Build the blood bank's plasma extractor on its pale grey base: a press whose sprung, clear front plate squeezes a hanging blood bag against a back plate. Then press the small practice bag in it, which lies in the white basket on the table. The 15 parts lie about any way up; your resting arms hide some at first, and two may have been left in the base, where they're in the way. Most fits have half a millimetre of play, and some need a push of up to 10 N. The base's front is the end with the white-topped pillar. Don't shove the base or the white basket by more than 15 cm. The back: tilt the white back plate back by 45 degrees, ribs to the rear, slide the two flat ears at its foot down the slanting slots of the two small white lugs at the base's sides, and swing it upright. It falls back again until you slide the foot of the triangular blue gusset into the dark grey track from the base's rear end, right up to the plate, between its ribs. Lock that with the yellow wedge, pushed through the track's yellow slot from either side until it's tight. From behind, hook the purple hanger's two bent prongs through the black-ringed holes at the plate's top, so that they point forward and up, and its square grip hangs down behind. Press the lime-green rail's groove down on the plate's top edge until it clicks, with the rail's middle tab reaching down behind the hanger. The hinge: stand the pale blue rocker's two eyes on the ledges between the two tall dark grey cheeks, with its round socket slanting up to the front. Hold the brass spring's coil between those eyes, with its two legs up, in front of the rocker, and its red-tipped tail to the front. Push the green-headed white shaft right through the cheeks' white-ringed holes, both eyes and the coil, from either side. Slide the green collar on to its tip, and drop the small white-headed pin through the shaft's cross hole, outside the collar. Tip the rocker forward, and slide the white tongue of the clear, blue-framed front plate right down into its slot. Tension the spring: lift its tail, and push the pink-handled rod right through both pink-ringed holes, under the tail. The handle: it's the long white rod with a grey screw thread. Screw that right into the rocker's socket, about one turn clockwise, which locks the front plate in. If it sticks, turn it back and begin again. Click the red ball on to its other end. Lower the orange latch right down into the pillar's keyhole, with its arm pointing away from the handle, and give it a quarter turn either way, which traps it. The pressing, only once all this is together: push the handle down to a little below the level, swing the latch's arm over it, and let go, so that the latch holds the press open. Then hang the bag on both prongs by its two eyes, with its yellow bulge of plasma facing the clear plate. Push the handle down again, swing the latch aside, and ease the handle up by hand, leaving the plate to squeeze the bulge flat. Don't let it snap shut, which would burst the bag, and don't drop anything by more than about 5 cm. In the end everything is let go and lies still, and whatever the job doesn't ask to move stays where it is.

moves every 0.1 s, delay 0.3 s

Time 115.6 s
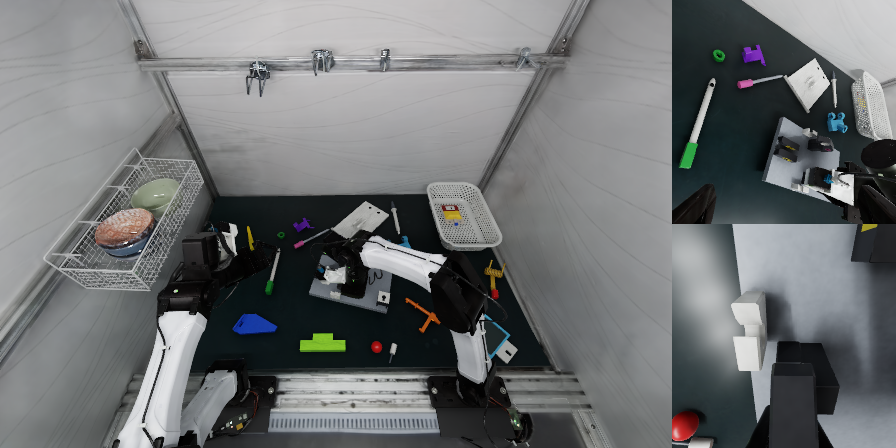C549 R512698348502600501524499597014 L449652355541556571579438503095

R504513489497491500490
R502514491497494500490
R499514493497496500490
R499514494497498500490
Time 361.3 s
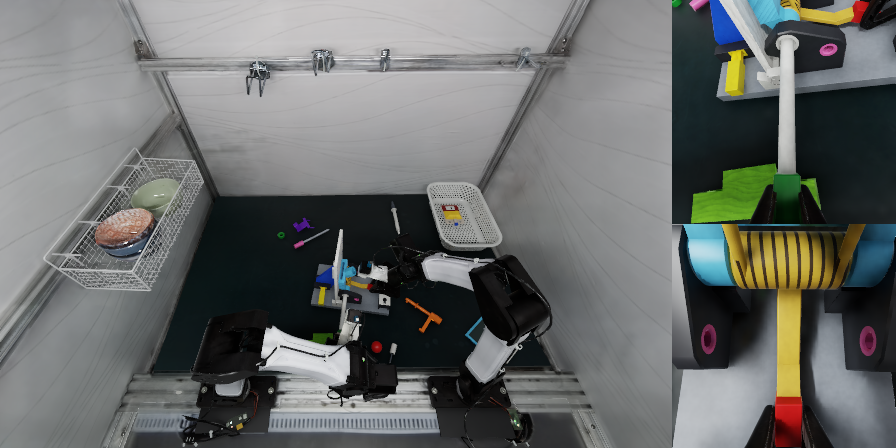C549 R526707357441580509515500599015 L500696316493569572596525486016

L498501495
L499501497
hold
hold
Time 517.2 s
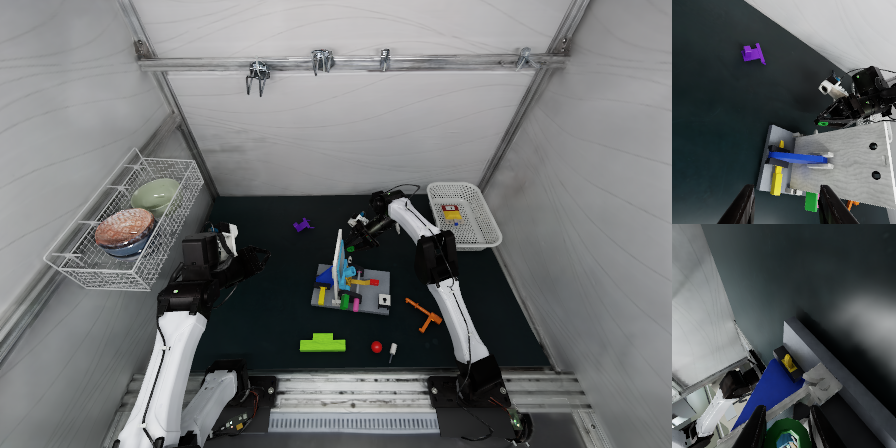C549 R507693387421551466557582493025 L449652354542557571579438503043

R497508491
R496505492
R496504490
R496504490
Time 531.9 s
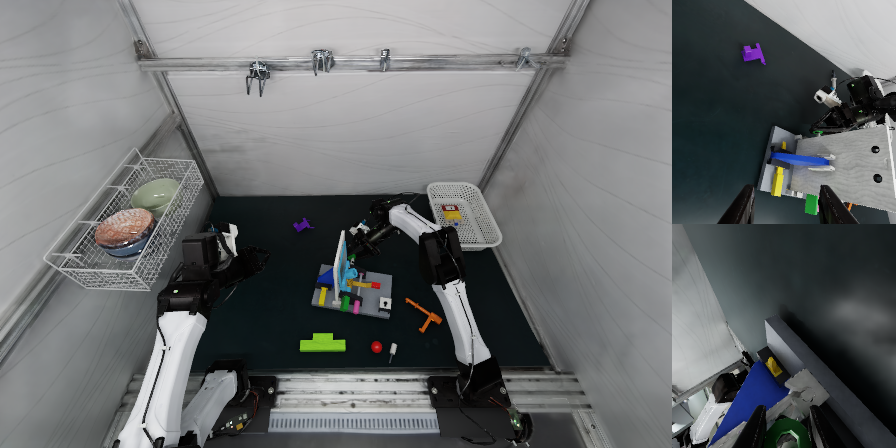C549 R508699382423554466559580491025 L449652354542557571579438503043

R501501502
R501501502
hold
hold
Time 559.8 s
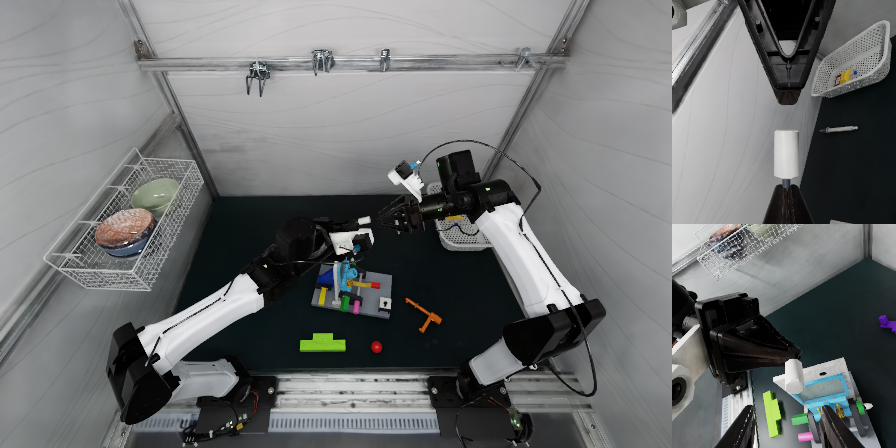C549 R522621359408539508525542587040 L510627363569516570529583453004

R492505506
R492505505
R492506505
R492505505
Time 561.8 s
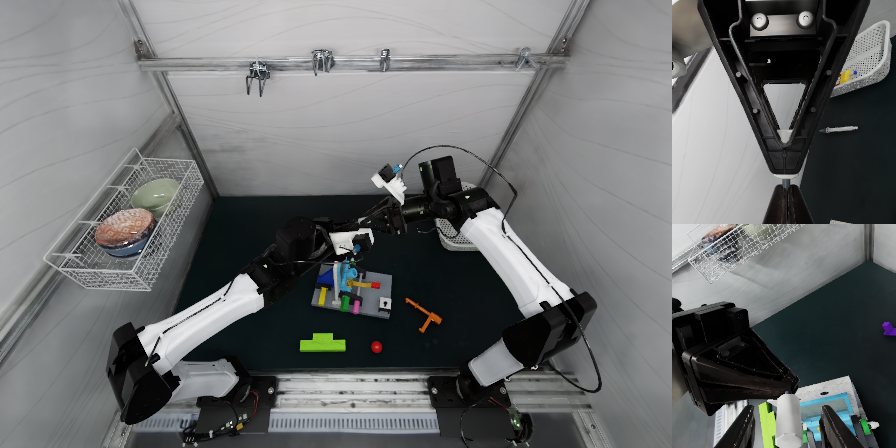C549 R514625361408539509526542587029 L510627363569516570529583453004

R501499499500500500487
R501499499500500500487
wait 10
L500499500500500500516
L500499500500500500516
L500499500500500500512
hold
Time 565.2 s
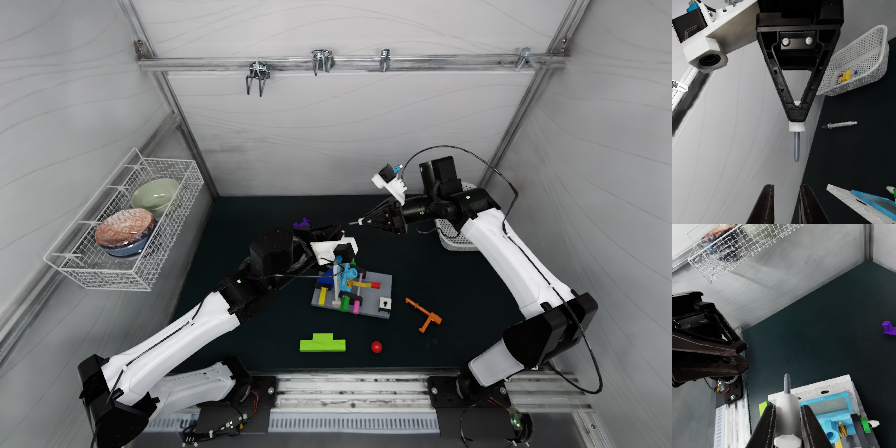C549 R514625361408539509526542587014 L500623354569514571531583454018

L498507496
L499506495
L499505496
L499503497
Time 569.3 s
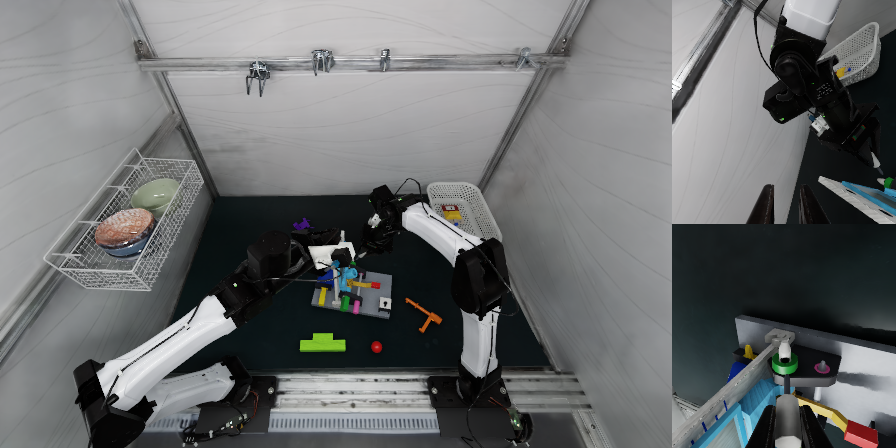C549 R518683375456590502588544482014 L499625352569516570529583452018

R499498500
hold
hold
hold
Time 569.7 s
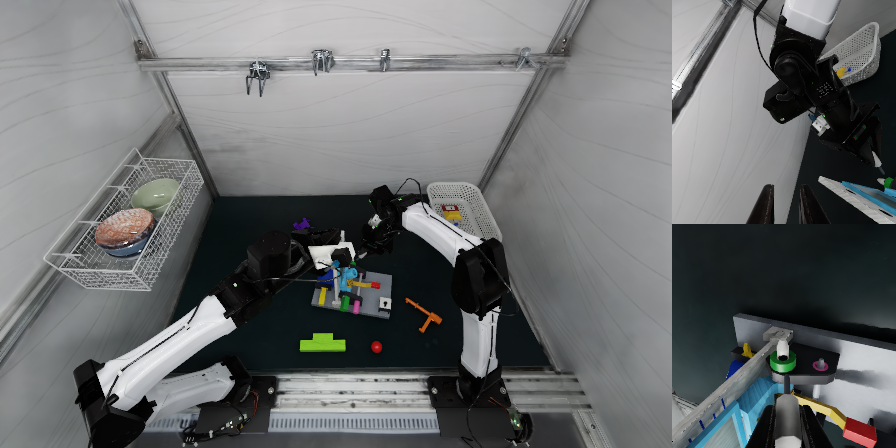C549 R519683375456590501588543482014 L499625352569516570529583452018

hold
R498500501502501500490
R497502502504502499490
R495504503505502499490
R495506504506503499490
R497505503505503499490
R498504502505502500490
R498501502504502500490
R498502500503501501490
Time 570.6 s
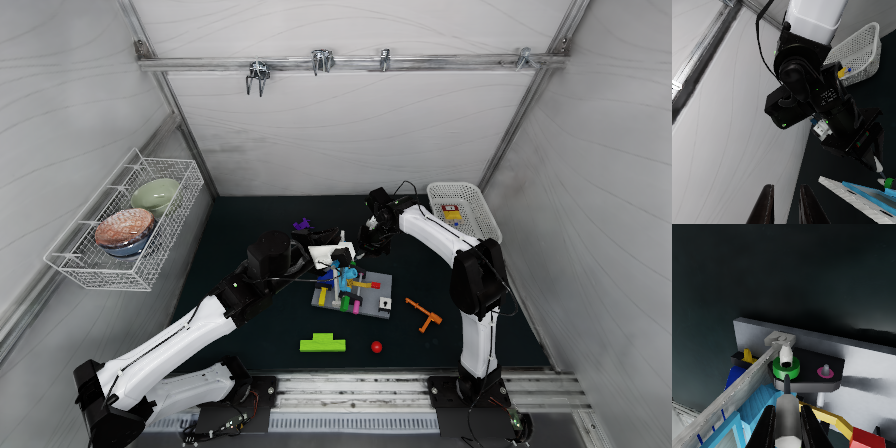C549 R517685375457590503589542482014 L499625352569516570529583453018

R498500501503501501490
R500499500
R501498500
R501497500
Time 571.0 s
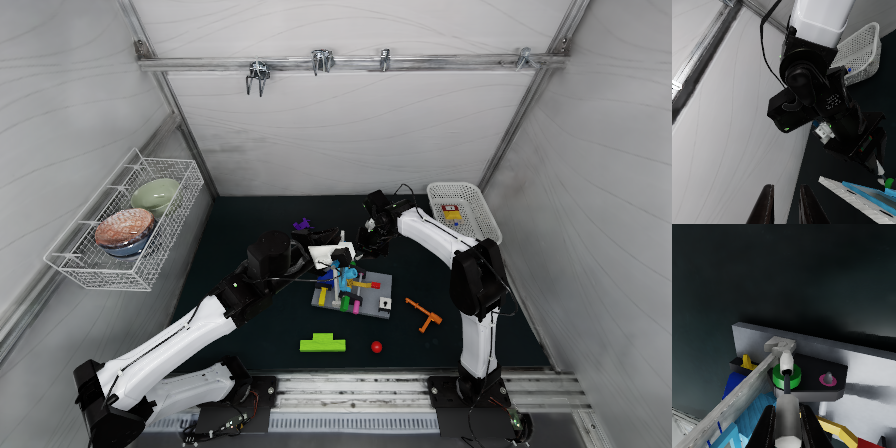C549 R516686375458590505589542482014 L499625352569516570529583453018

R501497499
R501497499
R501496500
R500496501
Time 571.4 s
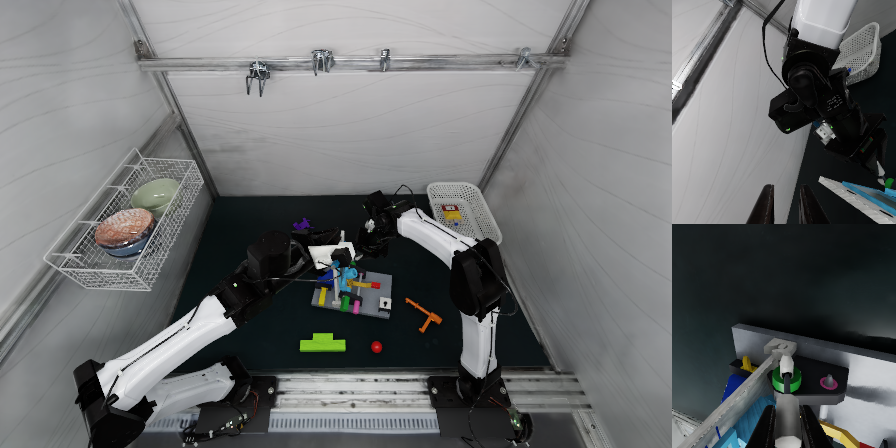C549 R516687375457590506588543481014 L499625352569516570529583453018

R500497501
hold
hold
hold
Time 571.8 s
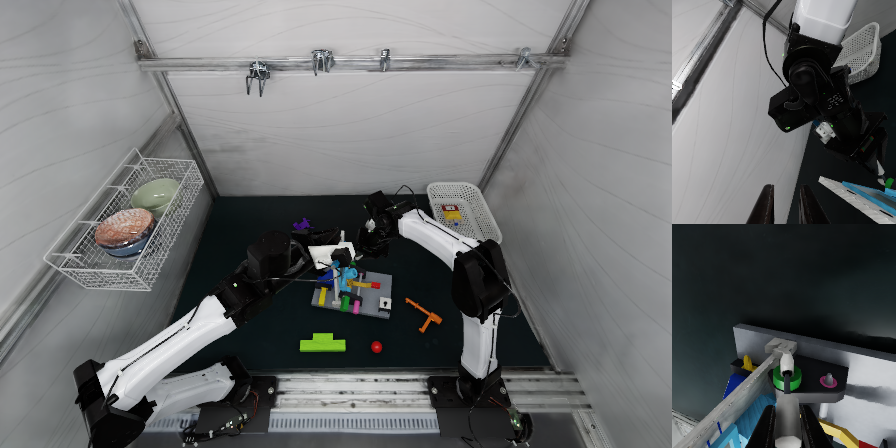C549 R516686375457590507588543482014 L499625352569516570529583453018

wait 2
R500501499
R500502498
R500503498
R499503499
R498502501
R497502501
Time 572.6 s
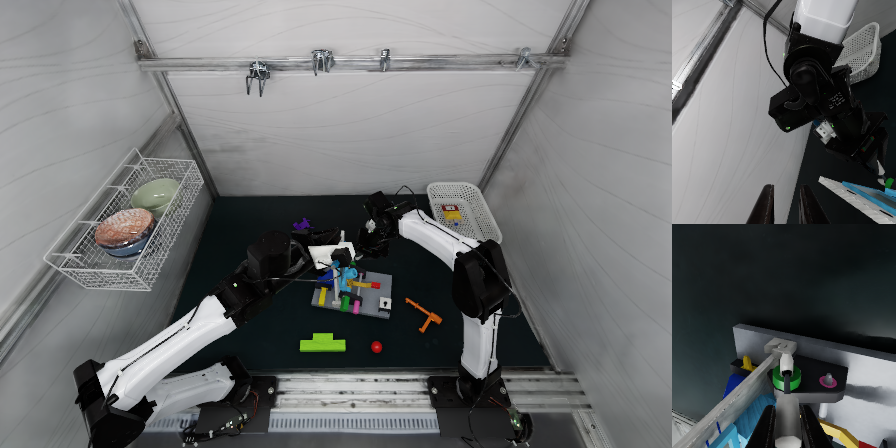C549 R516687375457590508588543482014 L499625352569516570529583453018

R498503501
R498504501
R498505501
R498505501
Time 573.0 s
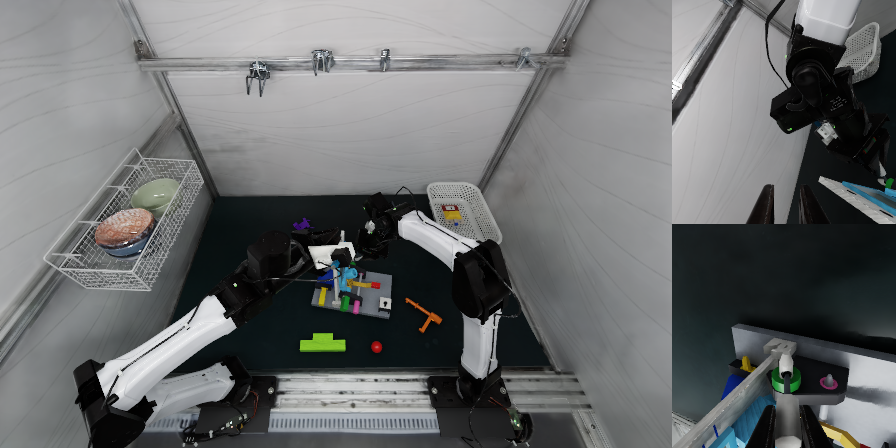C549 R515687375457590508588543482014 L499625352569516570529583453018

R498506501
R498507501
R498507501
R498506501
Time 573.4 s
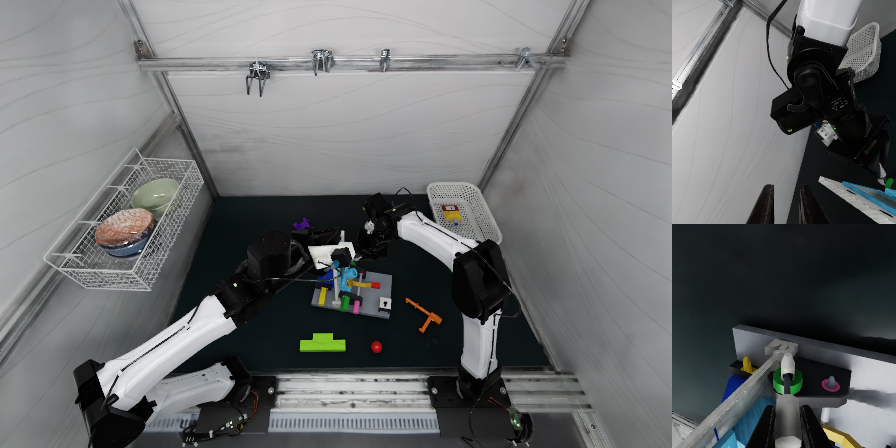C549 R515687375457590508588544482014 L499625352569516570529583453018

R498506501
R498506501
R498505501
R498505501
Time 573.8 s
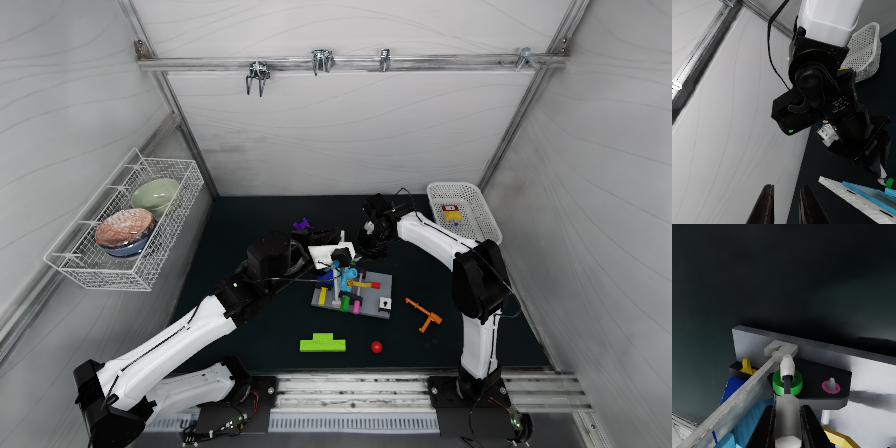C549 R515688375457590509588544482014 L499625352569516570529583453018

R498505501
R498505501
R498505501
R498505501
R499503501
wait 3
R500500500
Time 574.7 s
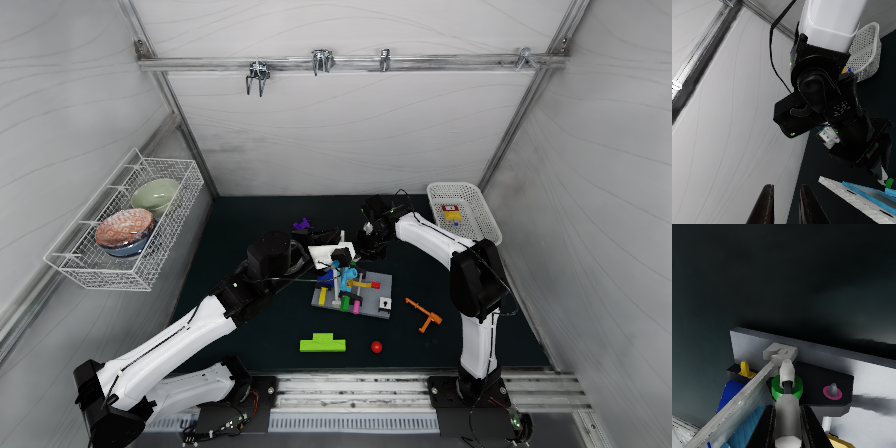C549 R514689375457590508588543482014 L499625352569516570529583453018

R499502500
R499503500
R498505500
R498506500501500500490
R497507500
R498506500
R498504500
R499503500
R499503499
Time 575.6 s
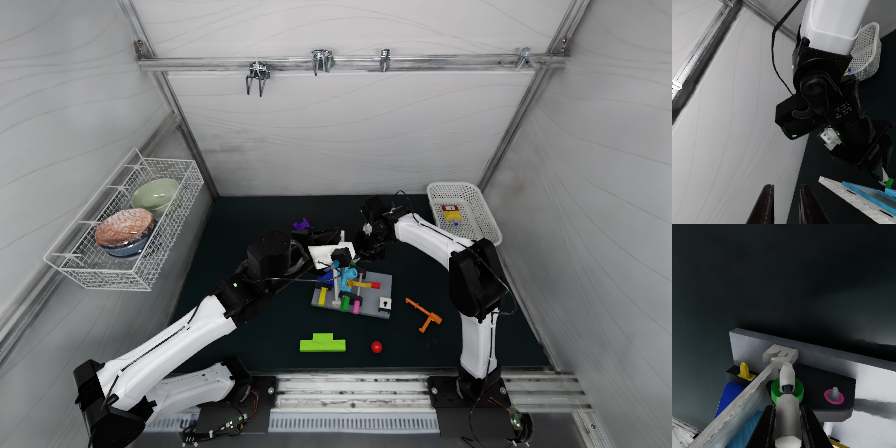C549 R514690375457590508588544482014 L499625352569516570529583453018

R499503499
R499503499
R499502500
hold
hold
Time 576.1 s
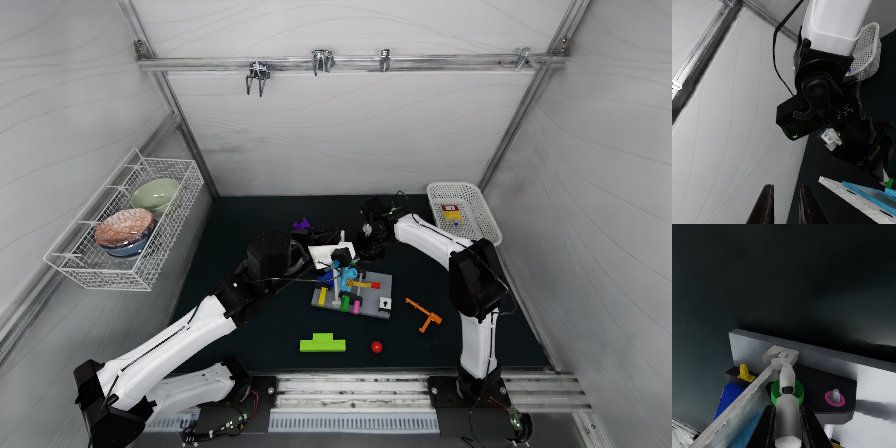C549 R514691375457590509588544482014 L499625352569516570529583453018

hold
R500500499500500500518
R501500500500500500518
R501500499500500500515
R502500499
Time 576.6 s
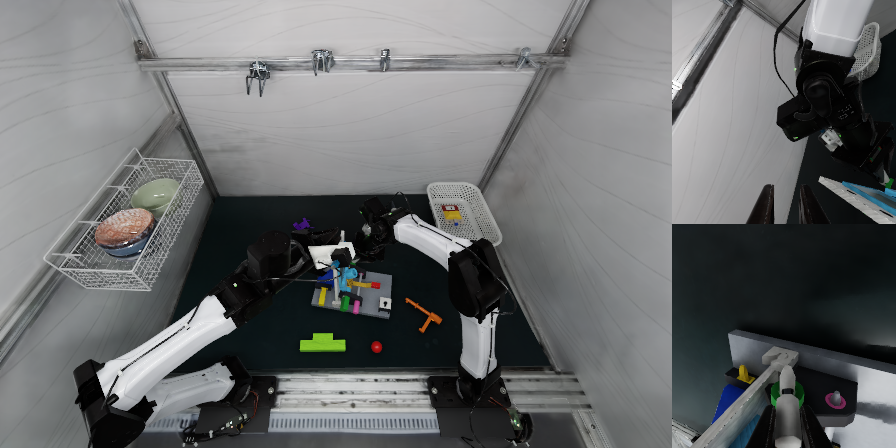C549 R513691375457590509588544482015 L499625352569516570529583453018

R502500499
R502499499
R507488498
R513477497
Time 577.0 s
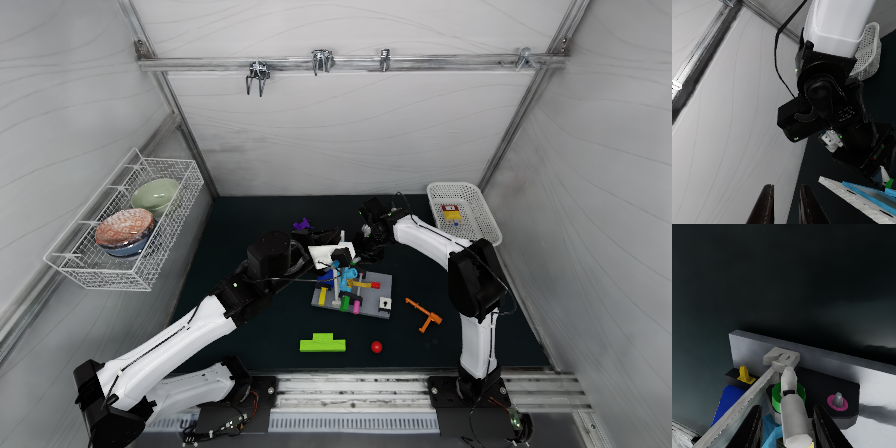C549 R513691375457590509588544483030 L499625352569516570529583453018

R517466496
R519454497
R514457500503500502500
R509467499503499502500
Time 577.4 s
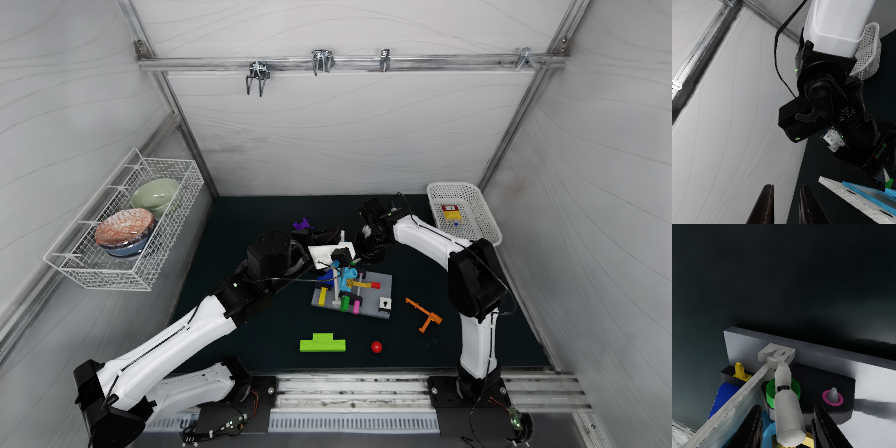C549 R514692374459591507589542481030 L499625352569516570529583453018

R504481497
R503488498
R502487499
R501487500
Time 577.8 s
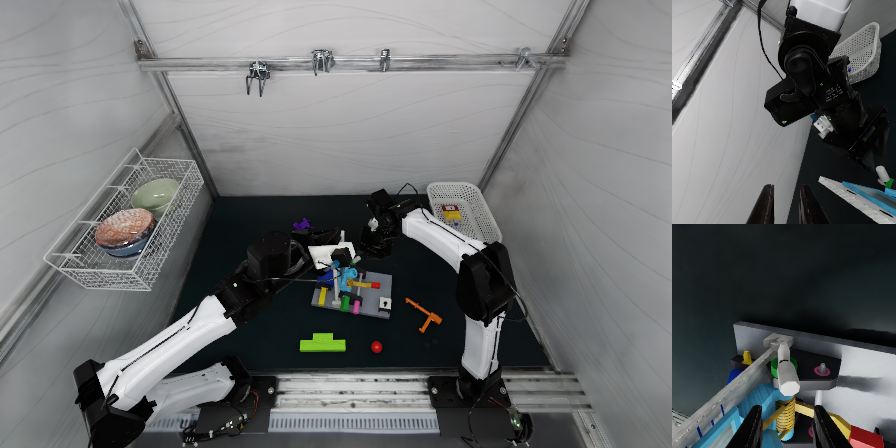C549 R518683374459591509589542481030 L499625352569516570529583453018

R501487501502499502500
R501488502502500502500
R501491502
R500496501
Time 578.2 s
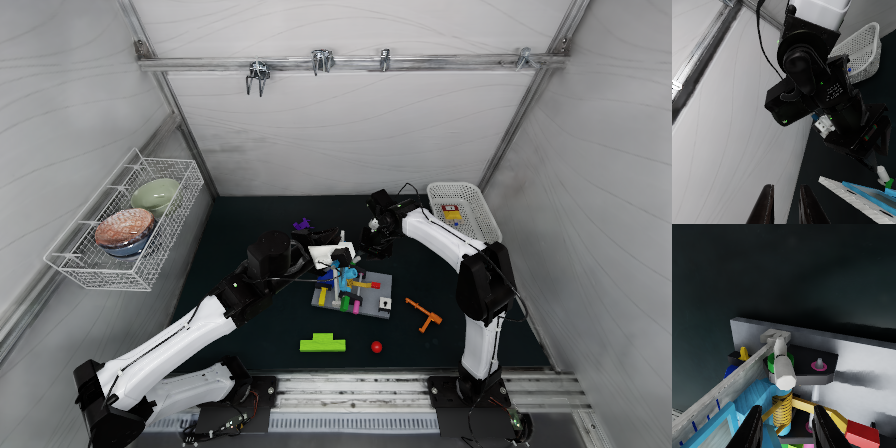C549 R518683373459591507589542481030 L499625352569516570529583453018

hold
R500502500
R500502500
hold
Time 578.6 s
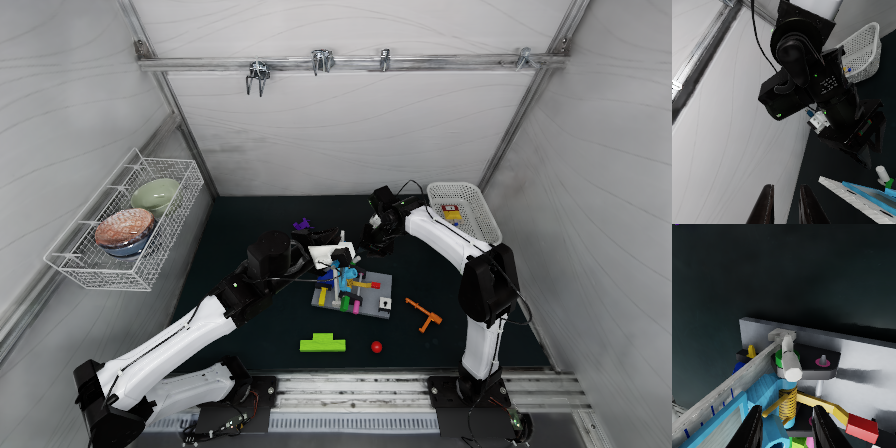C549 R518680374457590509588544482030 L499625352569516570529583453018

R500502500
hold
hold
hold
hold
R500502500
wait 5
L494503502494497498524
L488506504489494495524
L485515517479488490512
L483520530472483487500
L484525541468480484500
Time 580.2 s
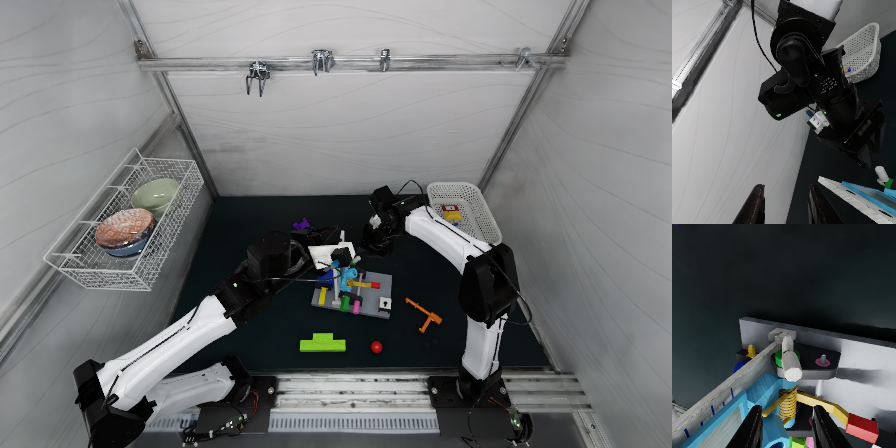C549 R518680374457590509588544482030 L499625352569516570529583452030

L486530546466478482500
L485534545466477480500
L484533544468476479500
L482533544469475478500
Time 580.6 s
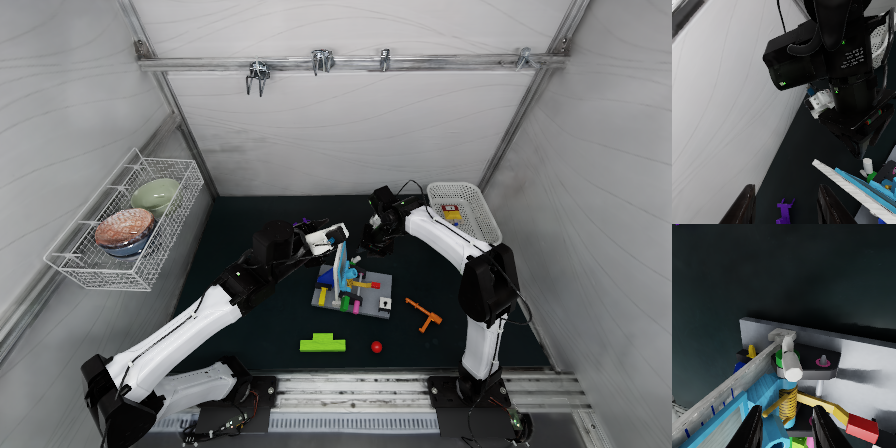C549 R518680374457590509588544482030 L494632362559528576547565440042

L481533544471474478500
L478536544472472478500
L477538542473472478500
L474540541474470478500
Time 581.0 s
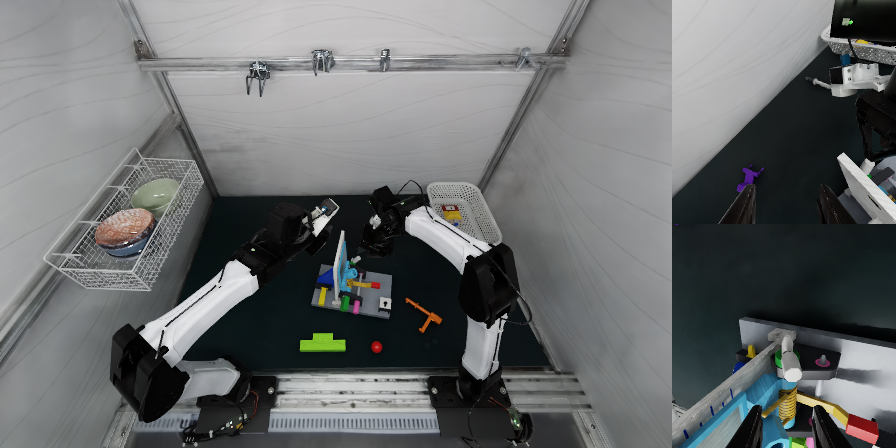C549 R518680374457590509588544482030 L490643377546543578571534439042

L472542540475470478500
L470544539476469478500
L468546537477468478500
L466549535478467479500
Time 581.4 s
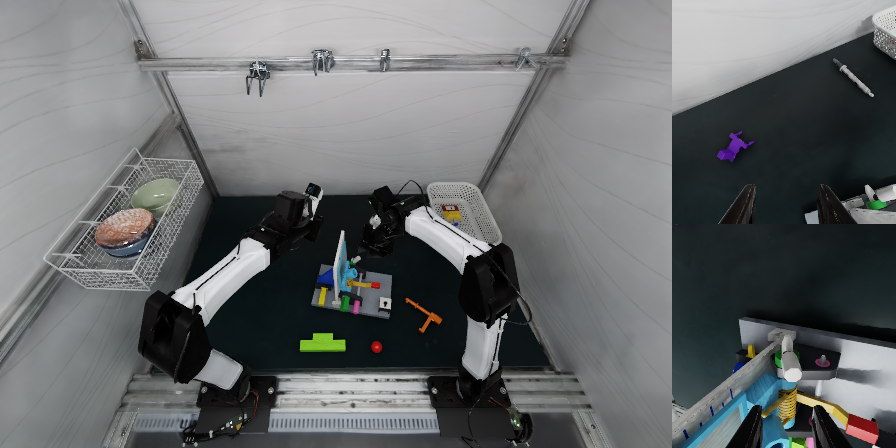C549 R518680374457590509588544482030 L482655392533556576590505457042

L465551533479467479500
L464554531480466480500
L463556529481466480500
L469552525483471483500
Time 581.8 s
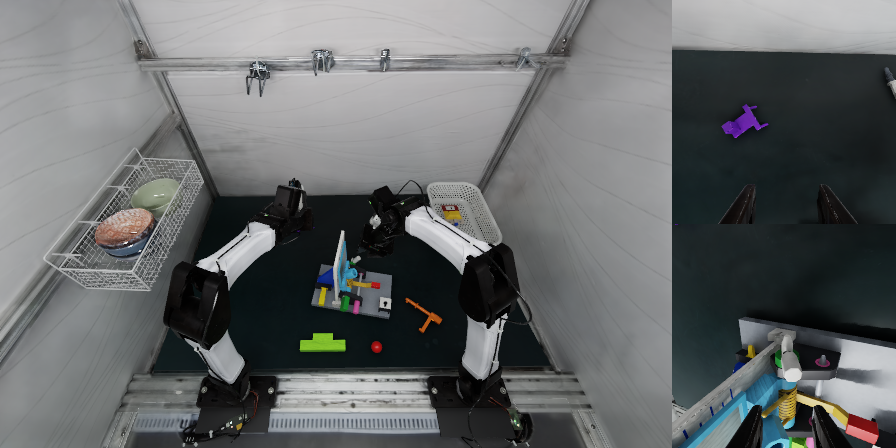C549 R518680374457590509588544482030 L472669404521567571598480490042

L473547521486475485500
L483536516490482489500
L490529512493488493500
L496518507495493496500
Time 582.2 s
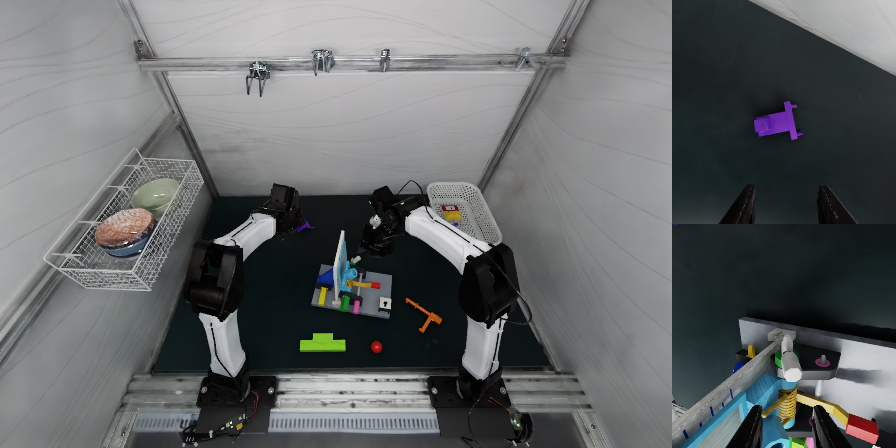C549 R518680374457590509588544482030 L461686415511577563590466526042

L498511504497496497500
L498507502498498498500
L498506502
L497506502
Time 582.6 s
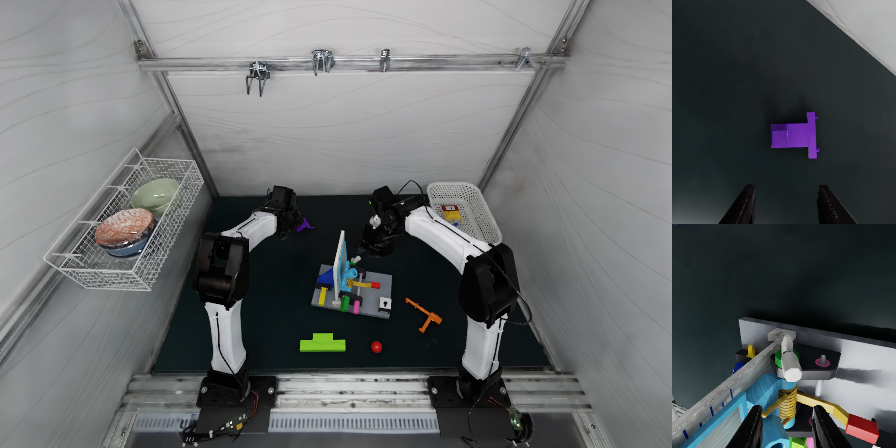C549 R518680374457590509588544482030 L458693418509580560584462538042

L497507501
L497507501
L498506500
L500504500
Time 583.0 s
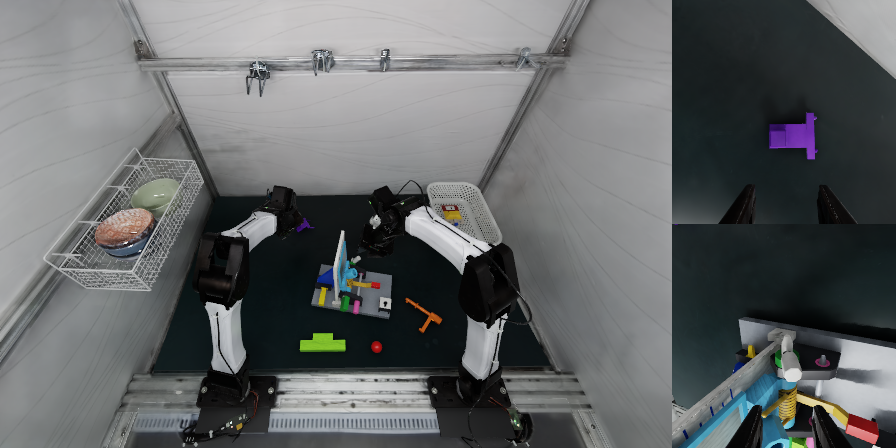C549 R518680374457590509588544482030 L459693418509579560583460539042

hold
hold
L499501498
L500501498
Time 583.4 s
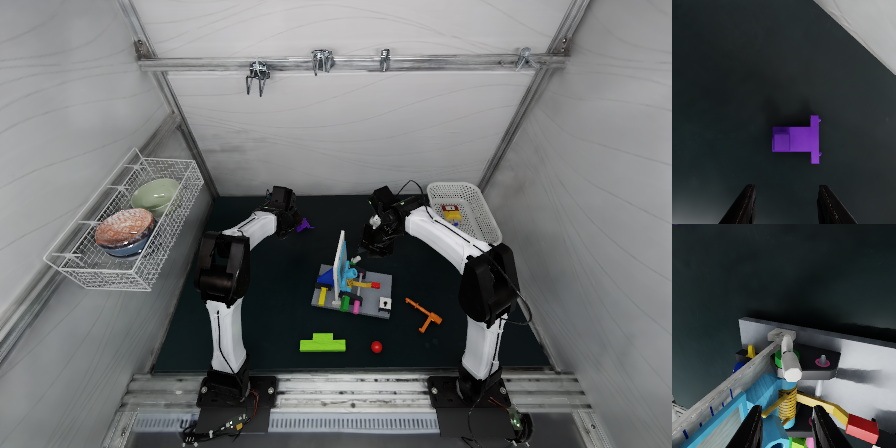C549 R518680374457590509588544482030 L458695419509580559583461540042

hold
hold
hold
L501512506
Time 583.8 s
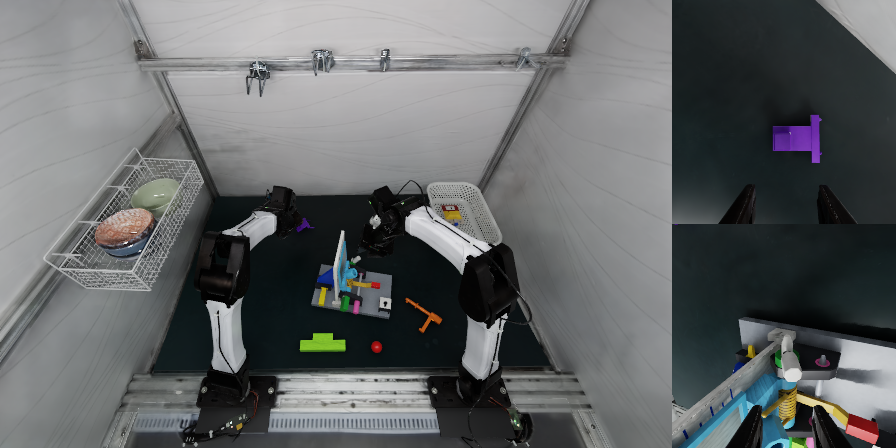C549 R518680374457590509588544482030 L458695419509580559583461540042

L501522511
L501526515
L501523516
L502512518503500499500
L502504519505500499500
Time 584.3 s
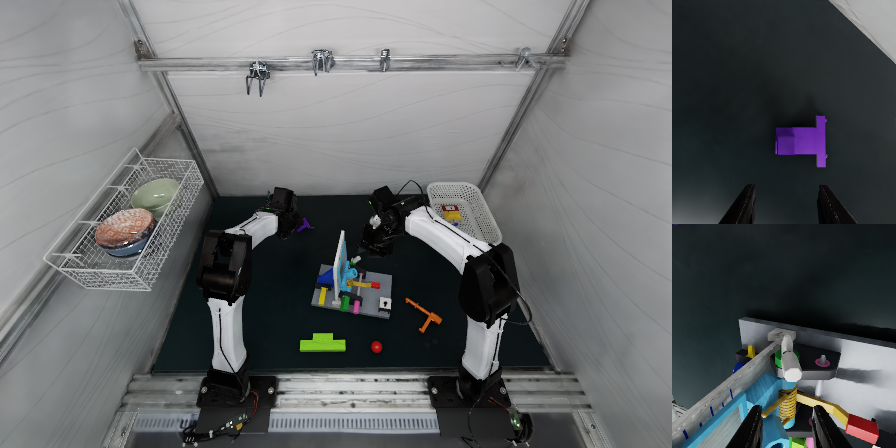C549 R518680374457590509588544482030 L458699419509582557583462541042

L502501516505500499500
L501503513504500499500
L501504511
L500504511
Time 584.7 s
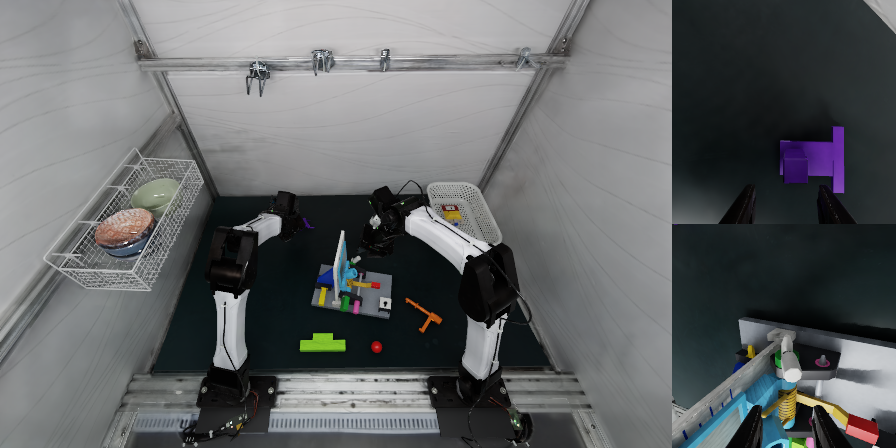C549 R518680374457590509588544482030 L459706422509582556583463542042

L500504511
L500504511
L501502510
L501501507
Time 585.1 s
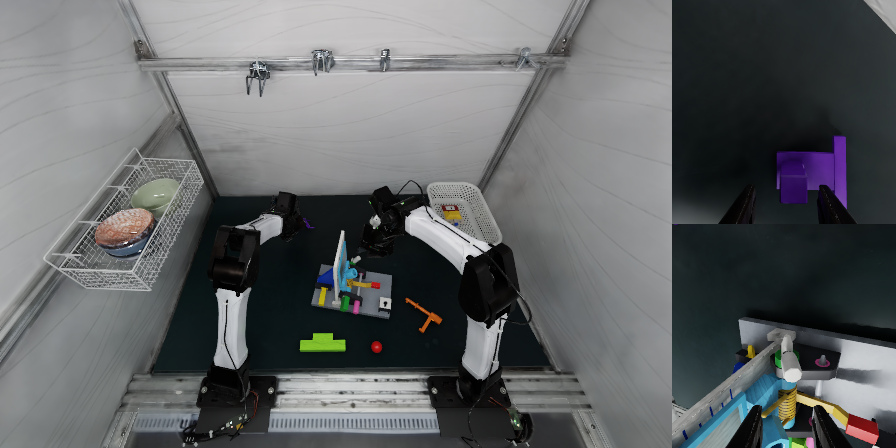C549 R518680374457590509588544482030 L459708425509582557583462541042

L500499506
L500498505
L500498505
L500498505
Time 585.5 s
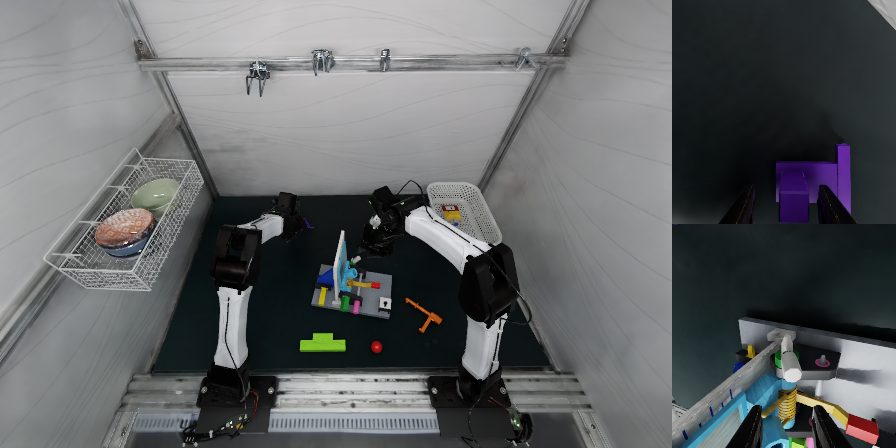C549 R518680374457590509588544482030 L459710426509582557583462541042

L500498504
L500499503
hold
hold
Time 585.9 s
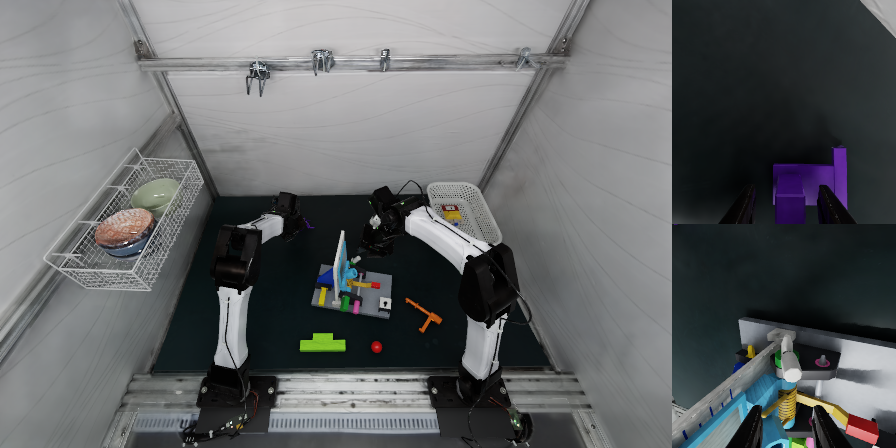C549 R518680374457590509588544482030 L459709427510581558583461541042

hold
hold
L500500499499500500460
L500500499499500500460
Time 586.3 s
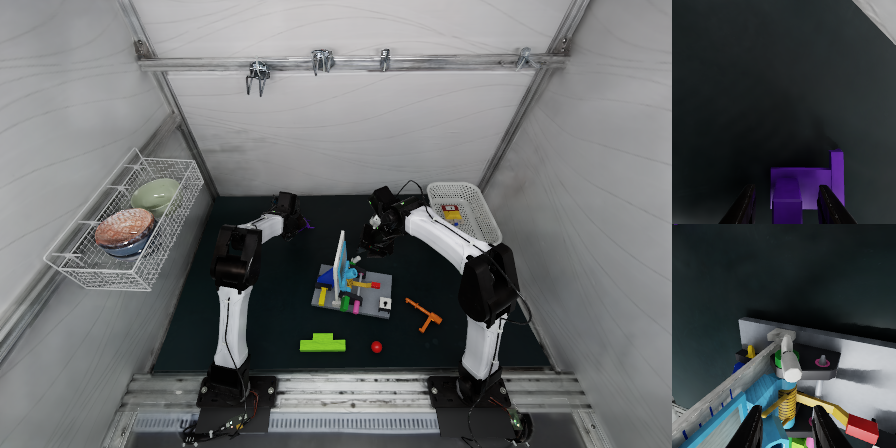C549 R518680374457590509588544482030 L459709428510580559582460540042

L500500499499500500481
L499501498499500500486
L499502498499500500486
L500501498499500500486
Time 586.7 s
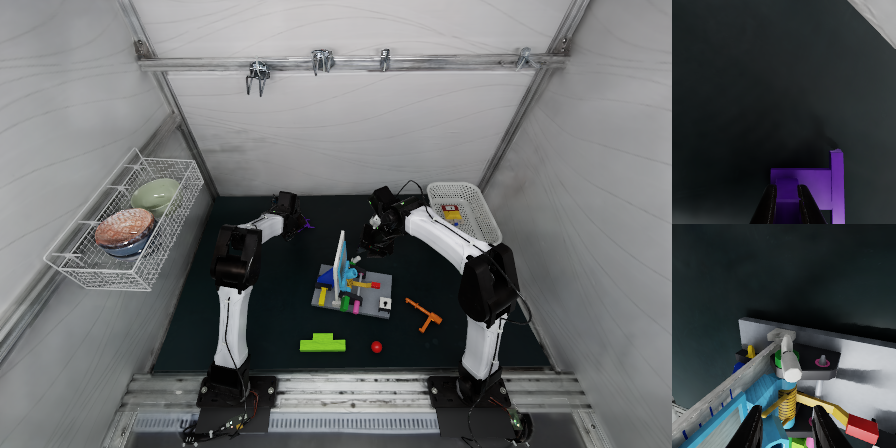C549 R518680374457590509588544482030 L459709428510580559582460540015

L500502498
L500501498
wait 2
R504486499501497502500 L500491499
R509472498503495503500 L500481499
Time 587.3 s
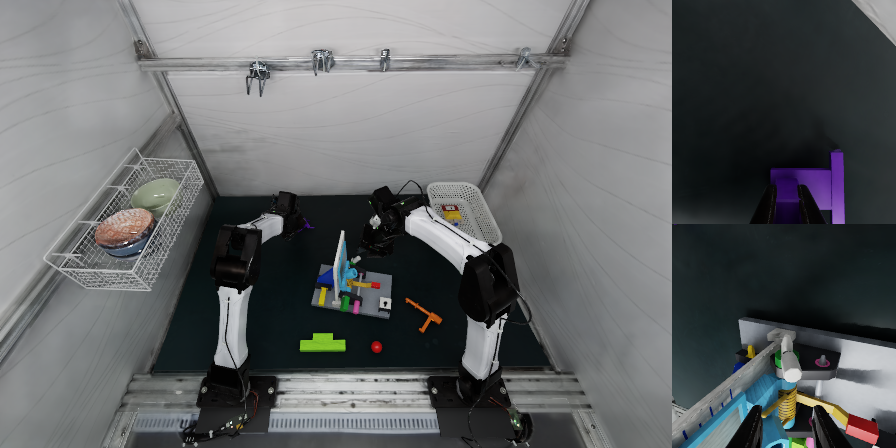C549 R519680374457590509588544482030 L459709428510580559582460541015

R513449495508488509500 L503458492500503498490
R514427493514481515500 L505436485501505495490
R513412488520475520500 L509420471502511490490
R510406483524471522500 L513409461505515486490
R507411478527470521500 L516417448505518484490
R506418474528469520500 L520435436503521483490
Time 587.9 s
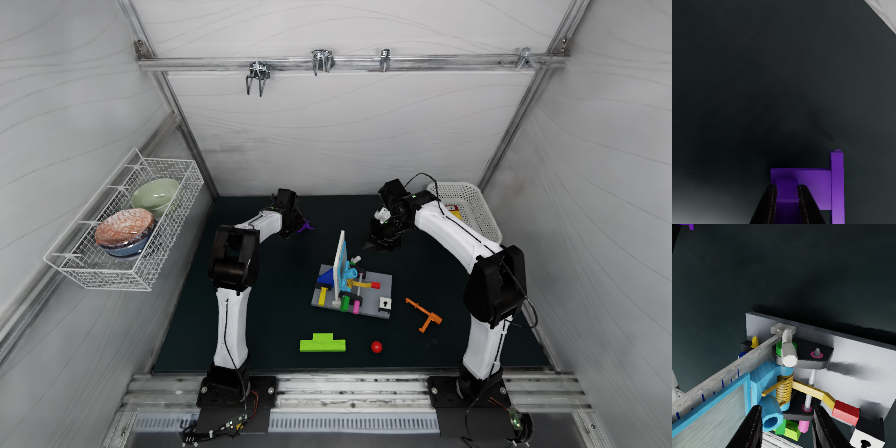C549 R523671375451587509586550491030 L460704424513583554583461541015

R506423471529470519500 L523451430501522482490
R507424471530472519500 L525457427502523481490
R506431471528475517500 L526458426504523481490
R504438471527478515500 L527456425506524480490
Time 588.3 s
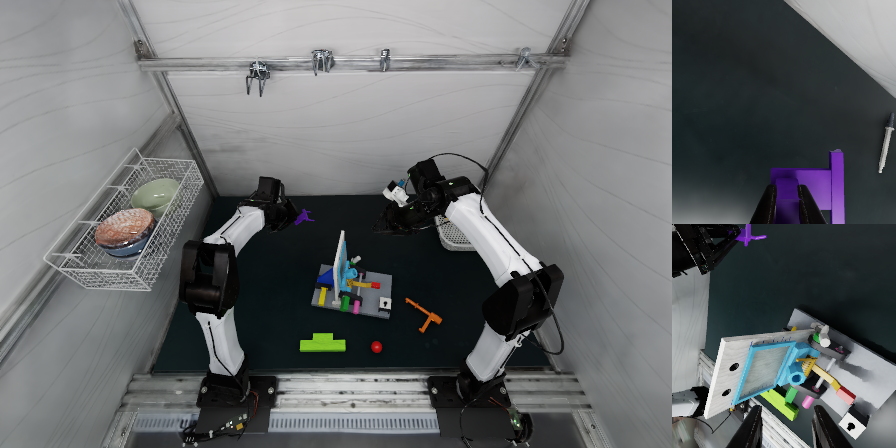C549 R527650372435575515576562521030 L462680413530577556580448528015

R501450473522482512500 L530460426508524480490
R501459476518486510500 L531465426508523480490
R499468481513490508500 L532476435507520483490
R499475485509493506500 L532482446507518485490
